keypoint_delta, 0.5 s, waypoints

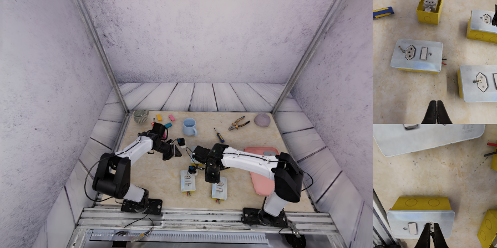R 123 793 317, 2 100 0, 14 0 99, 4. L -42 765 438, 71 70 3, 5 -1 -100, 0. Camera 890, 0 76 65, 100 0 0

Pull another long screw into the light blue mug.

R519462547453496519453495510 L500500500500500500500500500
